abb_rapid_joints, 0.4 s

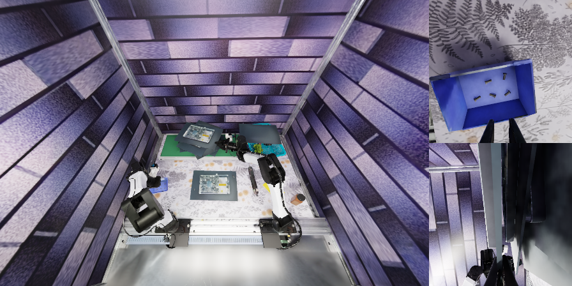R joints 24 130 84 42 -49 89, 490 44 184, 32 95 -4, -4 -3 -100, 4. L joints 37 82 53 -54 11 35, 224 436 86, 21 -7 -97, 3 -100 8, 16. Camera -99 47 920, 63 1 -78, 0 -100 -2
T_ROB_R: MoveAbsJ [24.1,130.3,84.3,42.2,-48.8,89.1], vmax, fine, tool0;
T_ROB_R: g_MoveTo 3.5;
T_ROB_L: MoveAbsJ [37.3,82.4,53.1,-54.3,11.3,34.5], vmax, fine, tool0;
T_ROB_L: g_MoveTo 16.5;

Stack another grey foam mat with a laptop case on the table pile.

T_ROB_R: MoveAbsJ [24.0,126.8,85.7,39.1,-49.4,89.0], vmax, fine, tool0;
T_ROB_R: g_MoveTo 0.0;
T_ROB_L: g_MoveTo 17.2;
